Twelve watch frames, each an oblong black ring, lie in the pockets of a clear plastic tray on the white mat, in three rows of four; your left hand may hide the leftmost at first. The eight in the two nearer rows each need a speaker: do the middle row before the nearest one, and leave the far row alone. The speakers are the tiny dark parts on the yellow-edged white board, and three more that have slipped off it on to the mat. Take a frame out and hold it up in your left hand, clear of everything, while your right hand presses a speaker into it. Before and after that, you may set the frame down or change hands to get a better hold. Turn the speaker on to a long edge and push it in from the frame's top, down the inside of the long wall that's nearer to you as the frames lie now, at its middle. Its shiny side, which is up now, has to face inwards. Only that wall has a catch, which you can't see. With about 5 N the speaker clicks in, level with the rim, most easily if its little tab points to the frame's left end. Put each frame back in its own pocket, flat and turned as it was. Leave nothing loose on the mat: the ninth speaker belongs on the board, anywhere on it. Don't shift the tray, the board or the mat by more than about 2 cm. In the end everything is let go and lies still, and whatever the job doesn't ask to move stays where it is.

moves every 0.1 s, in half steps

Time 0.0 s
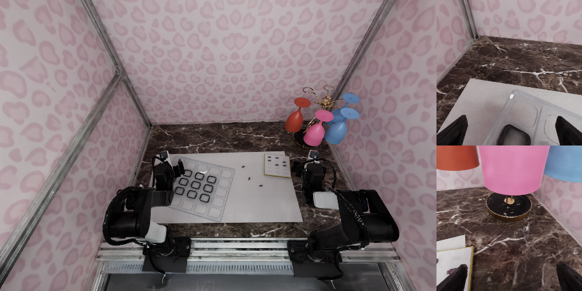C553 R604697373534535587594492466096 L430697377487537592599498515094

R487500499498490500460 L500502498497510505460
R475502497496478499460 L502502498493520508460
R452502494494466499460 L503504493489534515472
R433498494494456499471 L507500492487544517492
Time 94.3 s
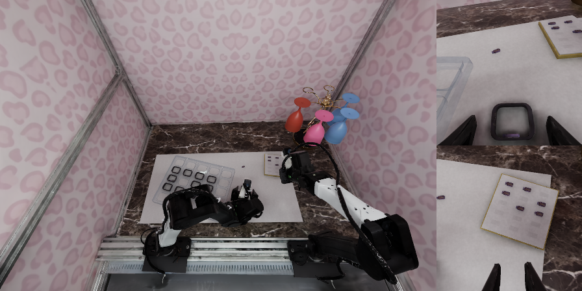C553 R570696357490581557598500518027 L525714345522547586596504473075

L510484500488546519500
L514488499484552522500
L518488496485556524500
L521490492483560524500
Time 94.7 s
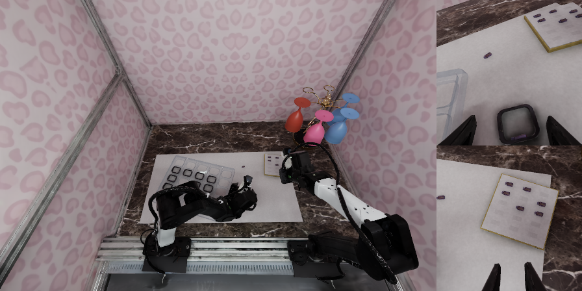C553 R570696357490581557598500518027 L525712347533555577588511454075

L518494488483562526500
L516496487483562526500
L518496486483564524500
L520494488483564524500
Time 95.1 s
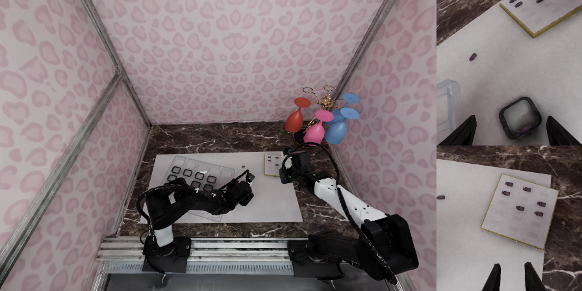C553 R570696357490581557598500518027 L524712347542567562572517433075

L525486491482564520500
L527482494483564518500
L527482492483564518500
L523484491483564518500
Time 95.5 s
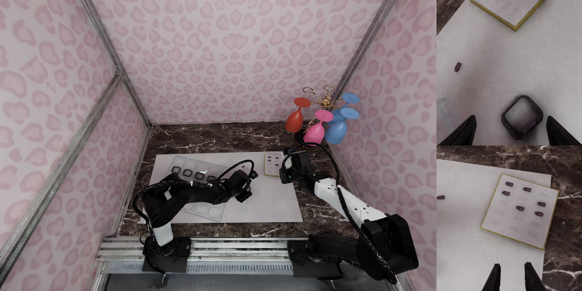C553 R570696357490581557598500518027 L525711348547576545551518416075

L520488490484564520500
L518498486482564520500
L513510483480564523500
L508522478477564525500
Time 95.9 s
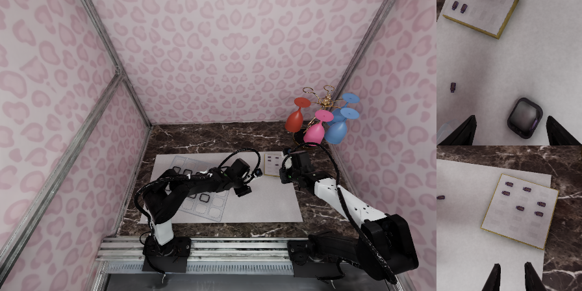C553 R570696357490581557598500518027 L527709350548583528526517405075

L503522475477562525500
L501518473476562523500
L501516473476562521500
L499514474475556519500
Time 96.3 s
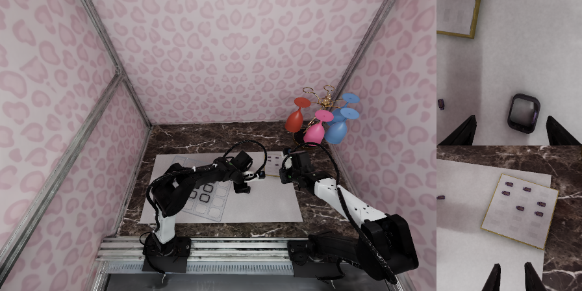C553 R570696357490581557598500518027 L528710350541591510499511401075

L497514474477552519500
L494520471478538513500
L494526473481526508500
L495530475483514506500
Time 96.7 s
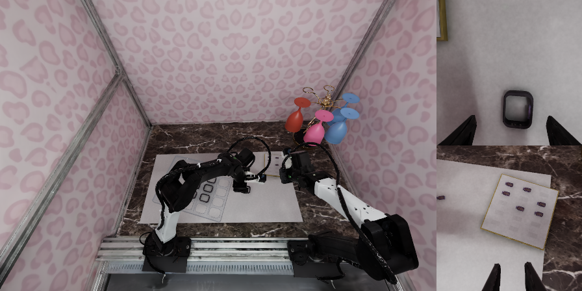C553 R570696358490581557598500518027 L527712348534594498482504402075

L500524482484510501500
L503520487485506499500
L508518490487506497500
L509518492487504497500
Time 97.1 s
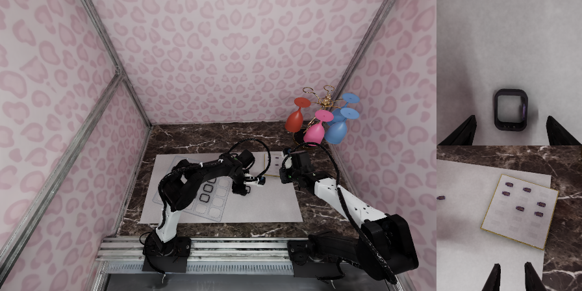C553 R570696358490581557598500518027 L525715346530595495481501402075

L509518492487504497500
L511514494489504496500
L511506494491504494500
L513502495491504494500
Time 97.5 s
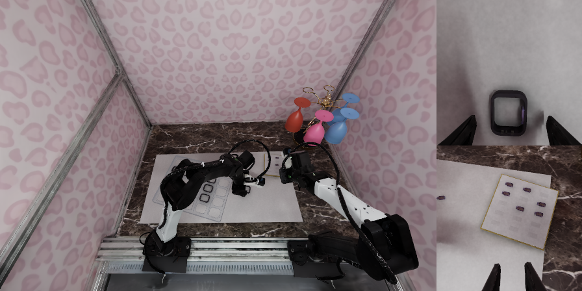C553 R570696358490581557598500518027 L525717346529595494480500402075

L513500495491504494500
L513500495491504494500
L513502495490504492500
L509504494492502493500
L505502495493502495500
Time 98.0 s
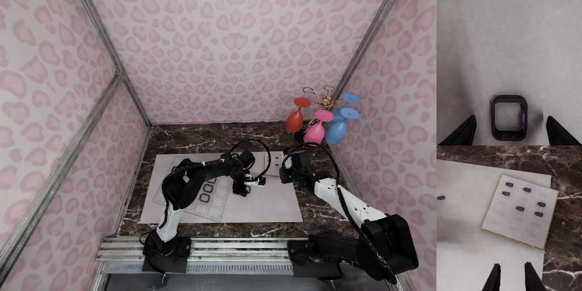C553 R570696358490581557598500518027 L526717346532594491479498402075

L504500497
hold
hold
hold
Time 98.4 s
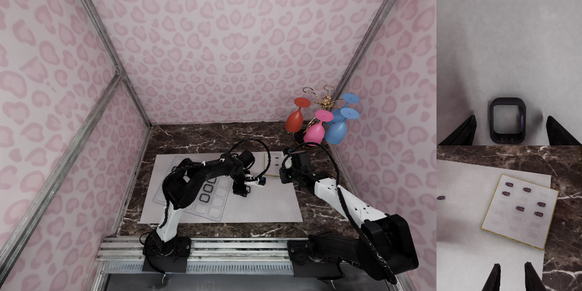C553 R570696358490581557598500518027 L527717346533594489479496402075

hold
L498500502502498502460
L498500502502498502460
L498500502502498502460
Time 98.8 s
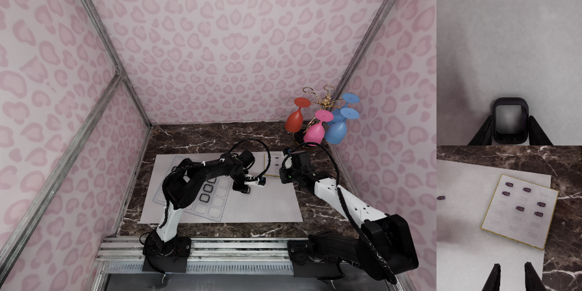C553 R570696358490581557598500518027 L527717346533594489479496402037

L498500502502498502462
L498500502502498502464
L498500502502500502464
L498500502502500502464
L498482500
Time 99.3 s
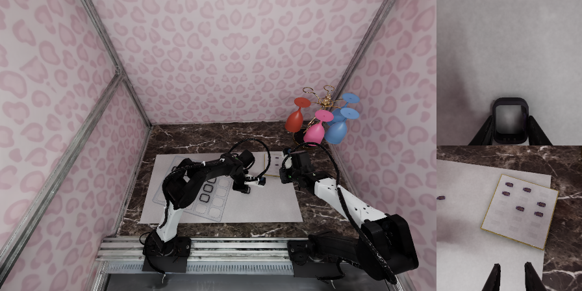C553 R570696358490581557598500518027 L527717346533594489479496402037

L498464500
L482436504
L467412507502502500490
L440416508504504497490
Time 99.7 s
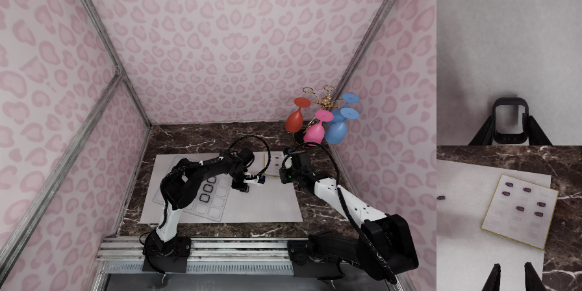C553 R570696358490581557598500518027 L524712346531595489479496402037

L421428514505506495490
L408452511504508497490
L432478496500510500490
L434490489498512500490
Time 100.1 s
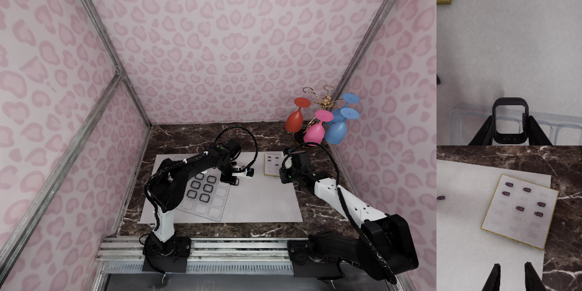C553 R570696358490581557598500518027 L512705351531595492480499402037

L431492492500512498490
L415488495499512496490
L436482499501510494490
L440482498501510494490
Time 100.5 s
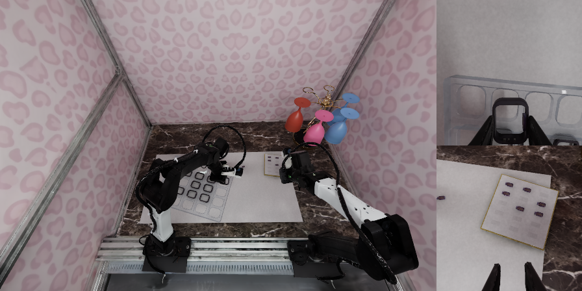C553 R570696358490581557598500518027 L500705353529595492479499402037

L437486493501512494490
L422490490499514494490
L439488492499510494490
L441488492501512494490
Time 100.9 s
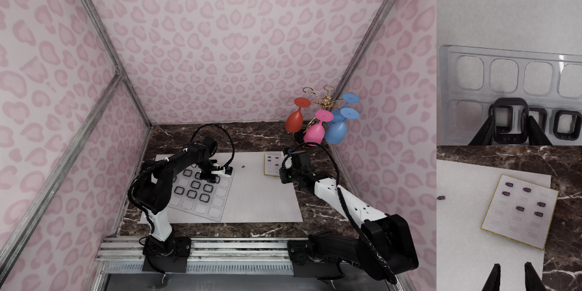C553 R570696358490581557598500518027 L488705355529595493477500403037

L439490490501514494490
L424490489499514494490
L441488492499510494490
L443488490498512492490
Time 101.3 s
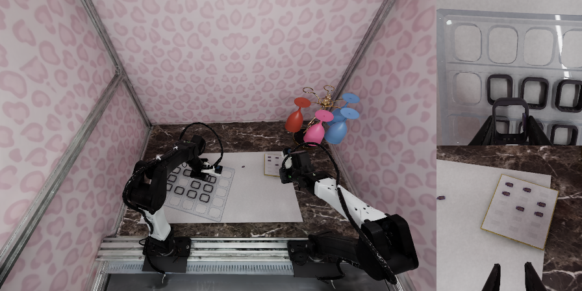C553 R570696358490581557598500518027 L477706357529595493475501403037

L440490486498514492490
L428490487498514492490
L444490485499512494490
L448490484499514494490
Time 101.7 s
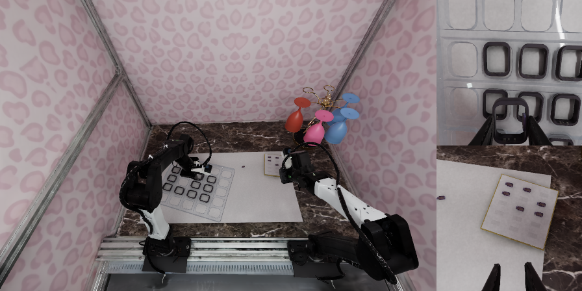C553 R570696358490581557598500518027 L465706359529595493474501404037

L444490485499514494490
L436490487499514494490
L430492490499512494490
L443492490499514494490
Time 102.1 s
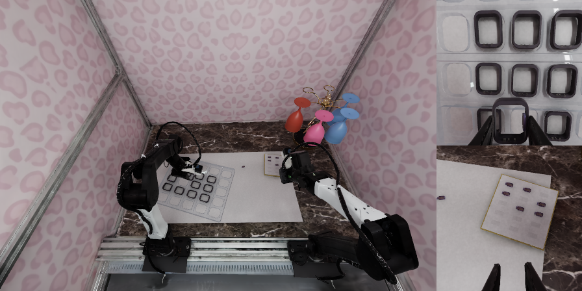C553 R570696358490581557598500518027 L454706360529595493471502404037

L455492491499514494490
L472494492499512494490
L482504492497510495490
L487512488495508495490
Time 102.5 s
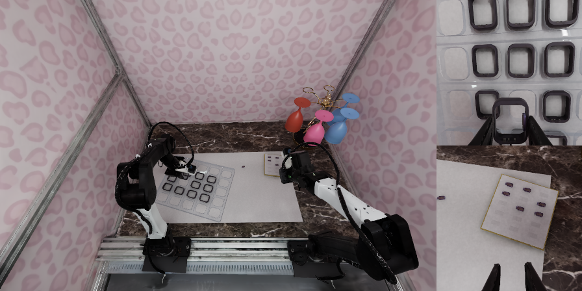C553 R570696358490581557598500518027 L448705361530595494468504405037

L487514488495506495490
L488514490495504495490
L492512489495504495490
L498516490495504495490
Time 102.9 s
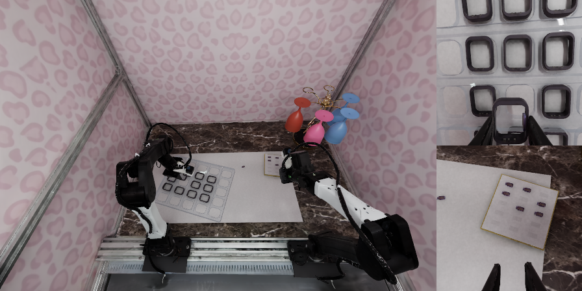C553 R570696358490581557598500518027 L445707361530595493467504406037

L502518489497502495490
L504520491497502495490
L504520489497502495490
L505518487495502495490
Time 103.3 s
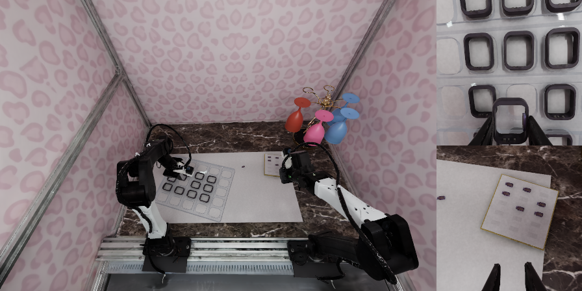C553 R570696358490581557598500518027 L445708361530595494466504406037

L505514487495502495490
L505510485495502495490
L505508485495502495490
L507508484493502495490
L507508482493500495490
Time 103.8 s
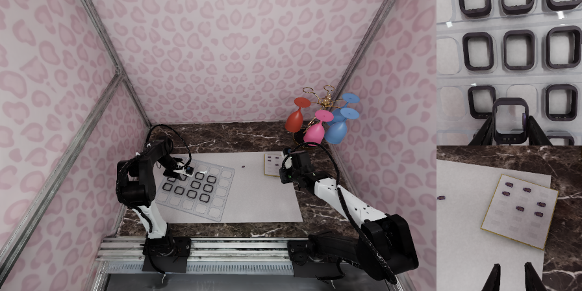C553 R570696358490581557598500518027 L445709361530595494466504406037

L505508485495500495490
L505504487495500495490
L505500495
L504498499
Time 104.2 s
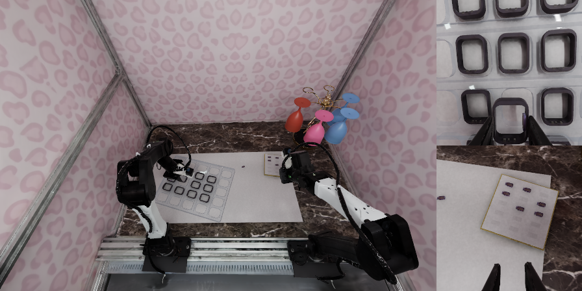C553 R570696358490581557598500518027 L445710360531595492466503406037

L504498499
hold
hold
hold
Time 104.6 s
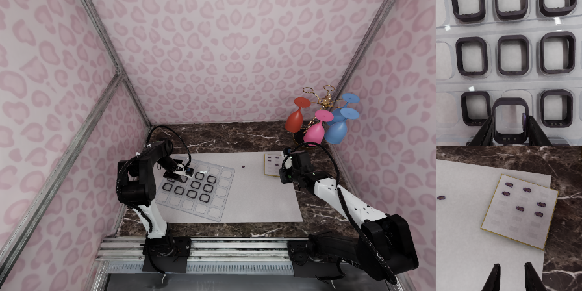C553 R570696358490581557598500518027 L446710359532594491466503406037

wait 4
L500502500
L500506498498500500490
L499512496496500501490
L499514496494500499490
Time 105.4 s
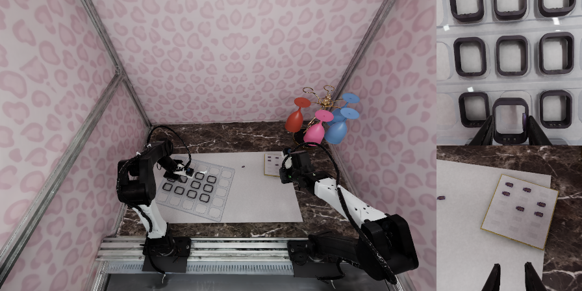C553 R570696358490581557598500518027 L446711359532594490466501406037

L499514496
L499512496496500501490
L499510496496500501490
L499510496
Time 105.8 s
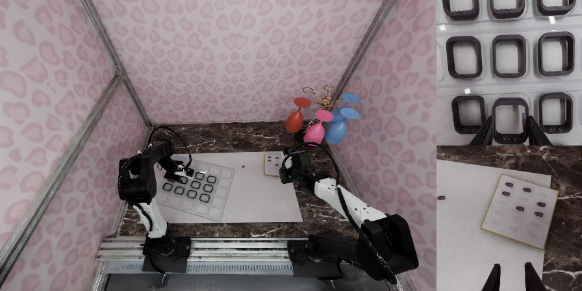C553 R570696358490581557598500518027 L446713358532594487466499406037

L499512496496500501507
L499510496
L499512496496500501500
L499512496496500501500
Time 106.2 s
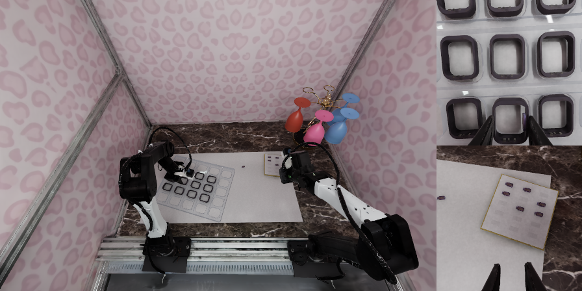C553 R570696358490581557598500518027 L446714358533593485466497406037

L499510496
L500506498
hold
hold
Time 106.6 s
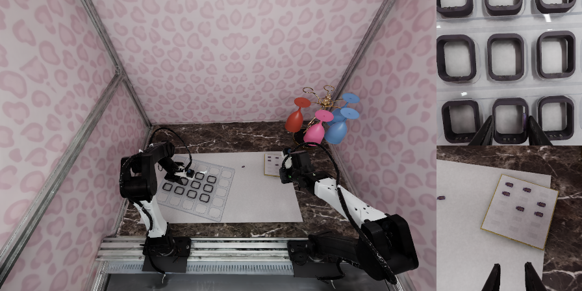C553 R570696358490581557598500518027 L446715357533593484466496406037

L500502500500500500514
L500502500500500500511
L500502500500500500506
hold
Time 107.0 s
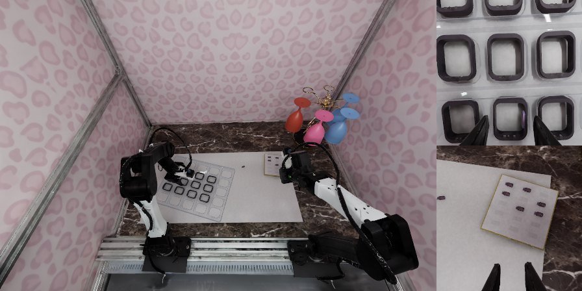C553 R570696358490581557598500518027 L446715357533593484466496406048

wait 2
R484504510506500501500 L498488502502500502500
R467508517513498503500 L499474504504500501500
R445516530519498504500 L518456500506500501500
R430530537522498506500 L538440494506498501500
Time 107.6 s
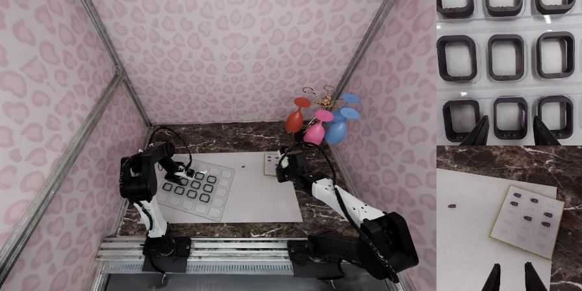C553 R564695361487577563598500521027 L447714357532593484466496406048

R440538533517500505500 L545436493506498501500
R441534539519502504500 L557450488506496501500
R438524546522504506500 L562472485506492499500
R428526548524504505500 L570490481504490497500
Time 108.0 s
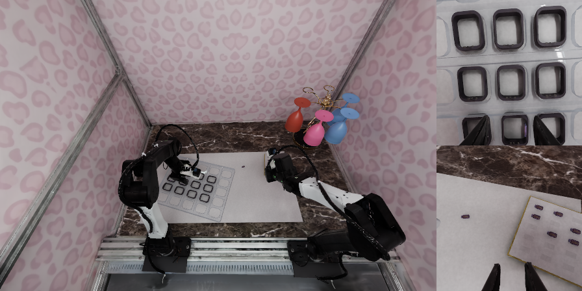C553 R553701366483572567597499525027 L456709355531594486465497406048

R447520538517506505500 L554496485504490497500
R447512540520506506500 L533504499507490496500
R442506547522506508500 L514512509510490498500
R426508554526504509500 L508520509512492498500
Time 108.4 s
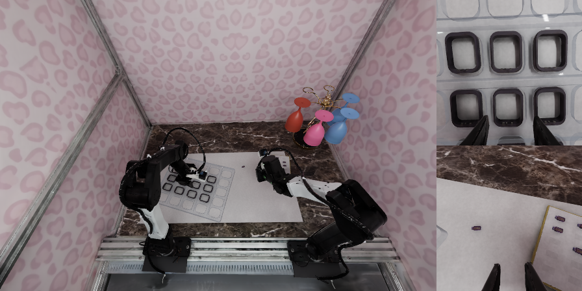C553 R543705370482567572597498525027 L461712353532594485467496406048

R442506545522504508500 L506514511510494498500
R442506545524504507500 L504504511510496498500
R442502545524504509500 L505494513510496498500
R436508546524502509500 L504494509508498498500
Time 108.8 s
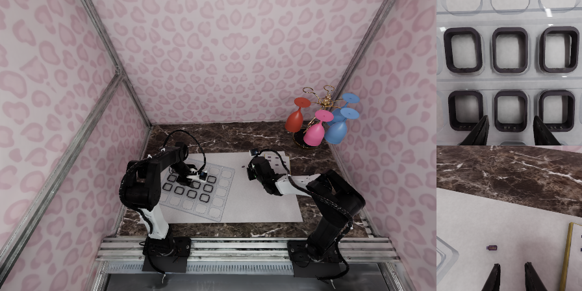C553 R533708376480560577596498527027 L461714354532594488469498405048

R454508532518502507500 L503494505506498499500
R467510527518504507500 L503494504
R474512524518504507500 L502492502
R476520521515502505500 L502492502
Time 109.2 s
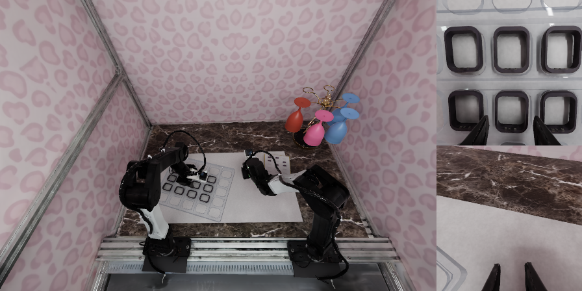C553 R528710380478554581596499527027 L461714354532594489470499405048

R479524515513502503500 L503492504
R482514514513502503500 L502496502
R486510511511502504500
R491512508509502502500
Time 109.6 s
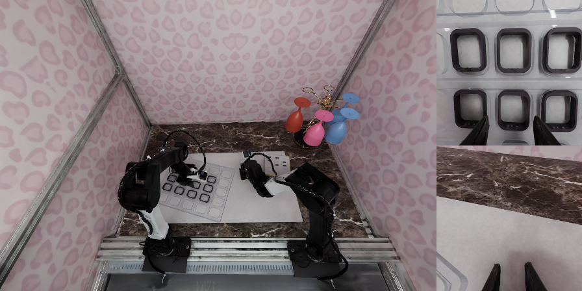C553 R525712381477551583596499527027 L461713354533594491470501405048

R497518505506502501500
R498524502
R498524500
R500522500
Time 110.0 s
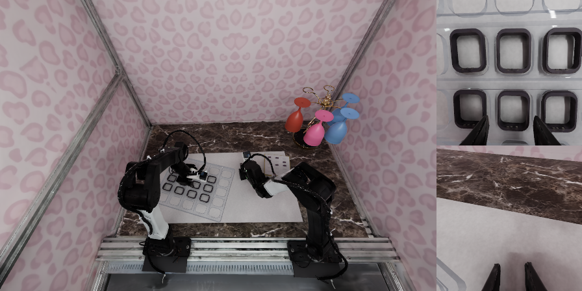C553 R525714382477549584596500526027 L461713354533594490470501405048

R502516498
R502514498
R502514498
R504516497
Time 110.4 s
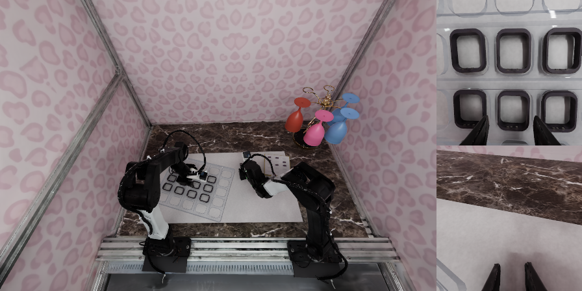C553 R525714382477549584596500526027 L461713354533594490470501405048

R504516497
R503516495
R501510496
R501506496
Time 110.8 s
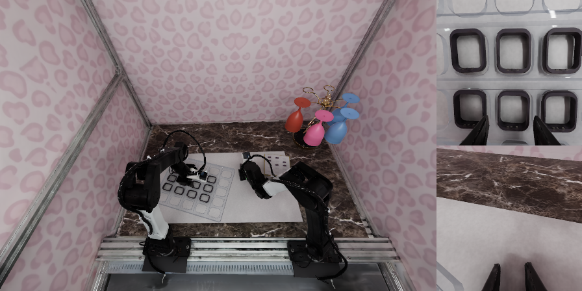C553 R525715382478548585597499526027 L461713354533594490470501405048

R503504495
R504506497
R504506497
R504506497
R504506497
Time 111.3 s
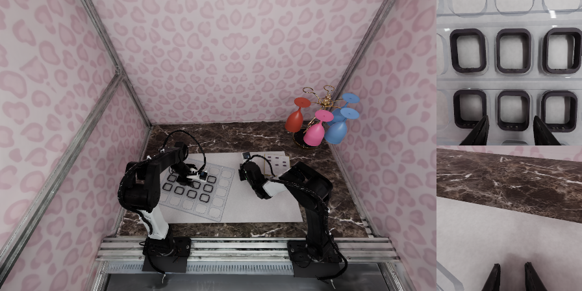C553 R525715382478548585597499526027 L461713354533594490470501405048

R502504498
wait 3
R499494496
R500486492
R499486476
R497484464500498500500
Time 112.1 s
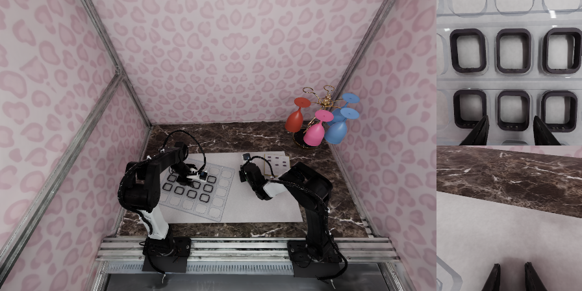C553 R525717379478550584596498527027 L461713354533594490470501405048

R496478460
R495470478
R497468486503502505500
R498470488504502507500
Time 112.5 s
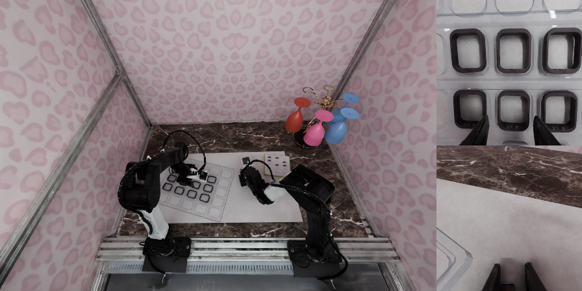C553 R525718375477551583596496529027 L461713354533594490470501405048

R497474484504502507500
R496476482504502507500
R494472491506502507500
R495476497506502509500
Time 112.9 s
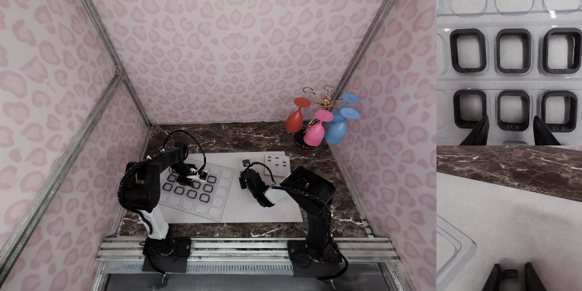C553 R525718371477552582596496529027 L461713354533594490470501405048

R496480499506502509500
R496482501504502509500
R495482503504502507500
R495482503504502507500
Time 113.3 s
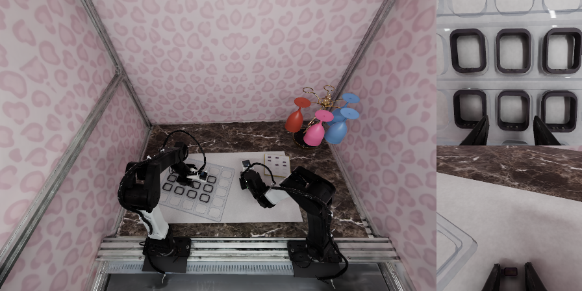C553 R525718371477551583596496529027 L461713354533594490470501405048

R495482503504502507500
R495482503504502507500
R495482503504502507500
R496484503503502505500
R496484503
